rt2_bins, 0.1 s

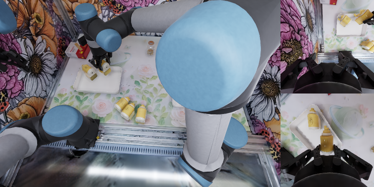R 340 235 130, 0 1 -100, 81 -59 0, 44. L 160 503 290, 0 0 -100, -1 -100 0, 85. Camera -120 10 689, 47 3 -88, 7 -100 0

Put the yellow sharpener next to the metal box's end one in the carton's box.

0 128 128 126 128 128 128 242 128 128 128 128 128 128 0
